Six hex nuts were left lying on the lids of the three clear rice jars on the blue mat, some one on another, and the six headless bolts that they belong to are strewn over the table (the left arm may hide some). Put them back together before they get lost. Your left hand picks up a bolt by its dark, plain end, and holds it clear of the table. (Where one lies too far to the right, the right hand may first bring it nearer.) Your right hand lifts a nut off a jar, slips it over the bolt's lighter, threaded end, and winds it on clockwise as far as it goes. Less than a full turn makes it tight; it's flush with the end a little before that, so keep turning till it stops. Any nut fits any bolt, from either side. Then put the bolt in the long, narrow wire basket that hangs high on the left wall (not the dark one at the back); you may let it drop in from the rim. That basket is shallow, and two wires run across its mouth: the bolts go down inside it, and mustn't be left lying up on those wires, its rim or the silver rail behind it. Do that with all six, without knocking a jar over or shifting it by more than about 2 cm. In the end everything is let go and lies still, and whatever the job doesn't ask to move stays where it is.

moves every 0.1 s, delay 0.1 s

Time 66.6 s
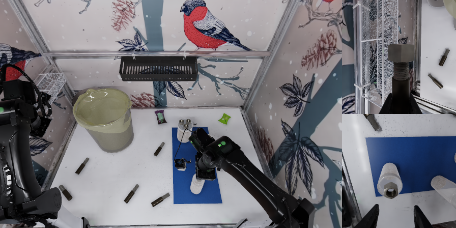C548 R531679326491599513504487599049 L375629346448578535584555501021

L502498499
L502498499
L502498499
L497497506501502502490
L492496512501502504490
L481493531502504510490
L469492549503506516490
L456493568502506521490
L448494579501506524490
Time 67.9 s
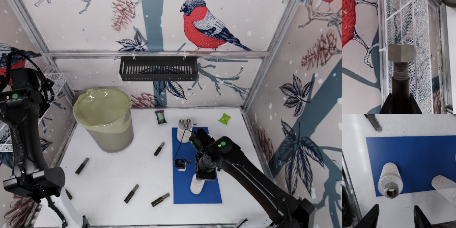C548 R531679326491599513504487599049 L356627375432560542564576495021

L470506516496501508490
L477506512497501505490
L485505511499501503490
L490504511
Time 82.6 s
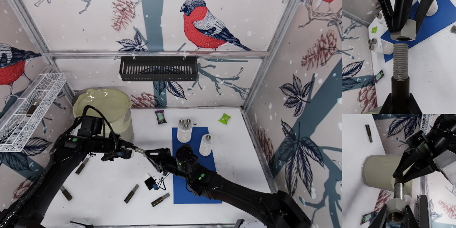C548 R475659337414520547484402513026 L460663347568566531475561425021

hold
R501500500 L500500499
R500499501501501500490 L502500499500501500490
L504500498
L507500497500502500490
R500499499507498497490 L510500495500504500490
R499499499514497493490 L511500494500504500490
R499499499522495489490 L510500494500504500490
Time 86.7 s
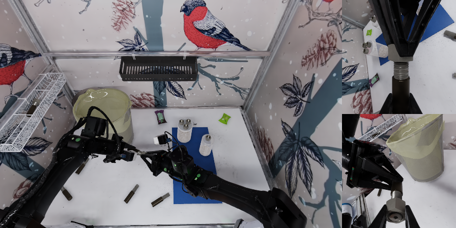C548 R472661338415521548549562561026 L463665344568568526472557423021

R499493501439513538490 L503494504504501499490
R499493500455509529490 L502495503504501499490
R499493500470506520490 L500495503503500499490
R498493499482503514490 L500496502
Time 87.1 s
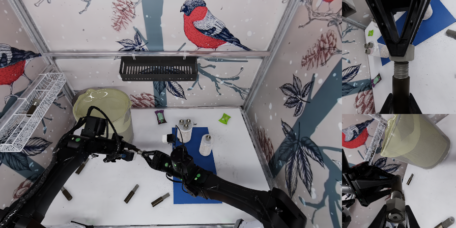C548 R473661339416521550535591522026 L463664345569567527472559425021

R498493498488501510490 L501497501
R498493498489501509490 L501497500
R498493498491501508490 L500497501
R498493498492500508490 L500497501
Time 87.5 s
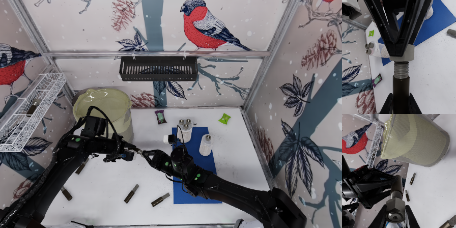C548 R473661339416521550533593518026 L463664345569567528472560425021

R498494498493500507490 L500498501
R498494498495500506490 L501498500
R498494498497499504490
R498495497499499503490
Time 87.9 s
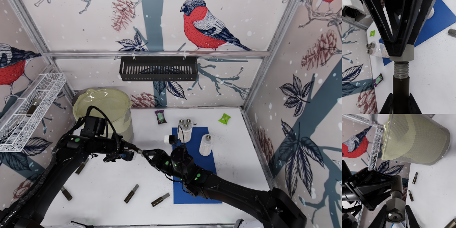C548 R473660339416520550529595511026 L463663345569567529472561426020

R498496497
R498497497
R498498497502498500490 L500502500
R498498497502498499490 L500502500
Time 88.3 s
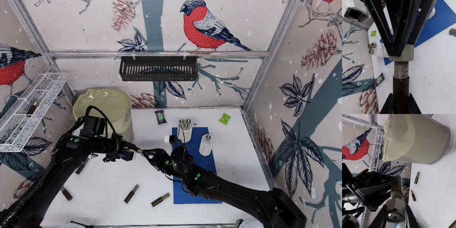C548 R473660339416519550527596509026 L463663345569566529472562426020

R498498497502498499490 L500502500
R498498497502498499490 L500502500
R498498497502498499490 L500502500
R498498497502498499490 L500502500
R498498497502498499490 L500502499
R498498497 L500502500
R498498497 L500502500
R499498497502498500517 L500502499
R499499498502498500517 L500502499
R499499497502498500515 L500502499
R506505507501504497500 L499506495495500501490
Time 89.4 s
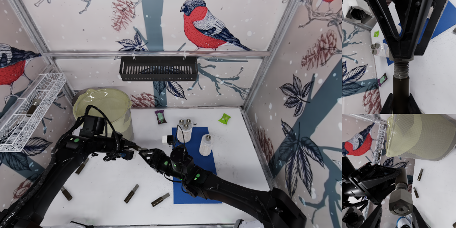C548 R470658336412516545524596512041 L464661347570564532473565429020

R508507510501506497500 L498509493494499502490
R509509511500506496500 L498509492494499502490
R512508508500506496500 L494508494494499502490
R516507504500505496500 L490508496495500502490
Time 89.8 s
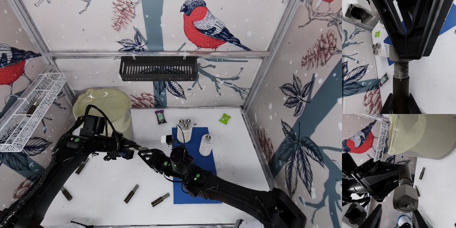C548 R470657335412516544524596513041 L464662347570564531474564428020

R529507505502506491500 L477503503495495504490
R541507507505508486500 L464498510496490506490
R555511520509509471500 L446485519498479509490
R562522529510509457500 L435475525500470512490
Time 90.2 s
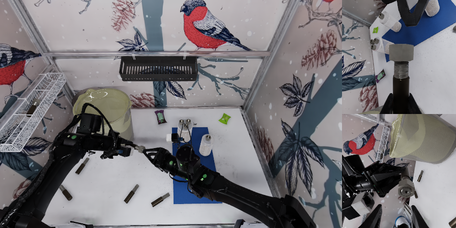C548 R480652337415517550530593520041 L456660350566567534478561424020

R567532539509507444500 L427467527501463514490
R571536541507503436500 L422466528500458514490
R575545539502497431508 L418466528499455513490
R577557537495492429508 L416469529498453512490
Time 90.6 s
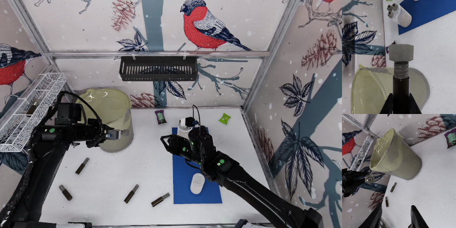C548 R499648353435543562570565528045 L436646360542570558500564423020

R579568532488485430505 L414469529500452511490
R581571527482480433500 L413468528501451511490
R581570523476474439500 L411465526504451510490
R580567521472470444500 L410461526506450509490
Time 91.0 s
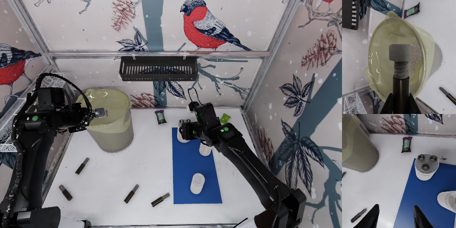C548 R521660370466577553592516536049 L414634371509570571527567430020

R576562516468467453500 L408461524509450508490
R571558510465466460500 L407461522510449508490
R556547497468471470500 L404472514509447508490
R543538486471476479500 L401480506509444508490
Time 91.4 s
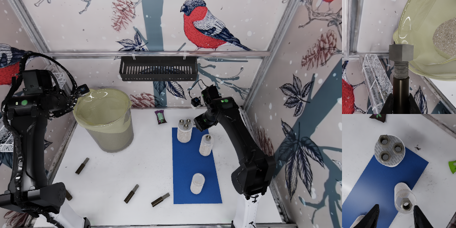C548 R542673385490595531581490558049 L390622382474563573549574454020

R527528474476484486500 L402497493506445508490
R516519474481490491500 L404507485504446508490
R510518475484495494500 L418512481501456508490
R508518480486498496500 L431508483501466508490
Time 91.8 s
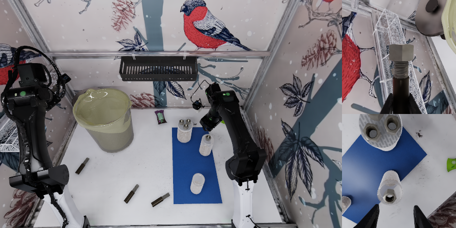C548 R547675382495598520571490570049 L365626384442561555562576481020

R507519484487500496500 L451502485500478507490
R507519486488501497500 L465496487501485507490
R505516488490501497500 L476490489501489507490
R504510490493501498500 L482490490501491507490
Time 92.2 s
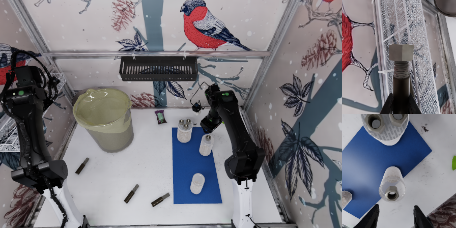C548 R548678380497599513570493571049 L357630382436562546563576486020

R503504492496501499500 L483489491502492507490
R502503494497501499500 L483491491501492507490
R502502495 L483490491502492507490
R501500496 L484486489502492507490
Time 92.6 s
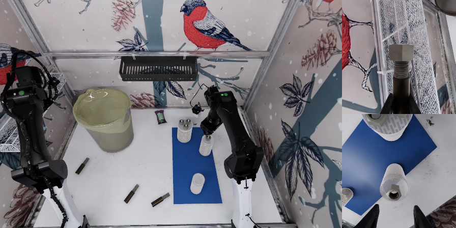C548 R548679379498599511570494571049 L356631383436561546563576487020

R501500496 L486486489502492507490
R501500496 L490486490502494506490
R501500497 L494487493502496505490
R501499497 L498489495502498503490
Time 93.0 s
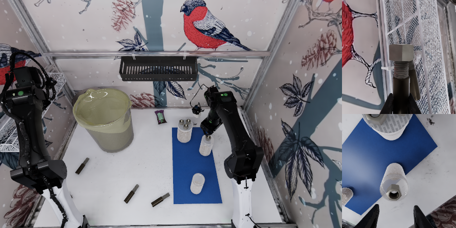C548 R548680379498599510570494571049 L353630381430559542561579490020

R501499497 L499491497
R501499497 L500495499
R501499497 L501497500
R501499497 L501497500
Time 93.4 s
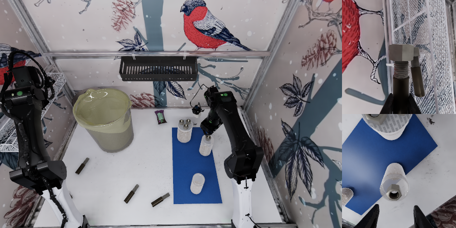C548 R548680379498599510570494571049 L352628380429557541559580492020

R501499497 L501498500
R501499497 L501498500
R501498498
R501497498
R500497498
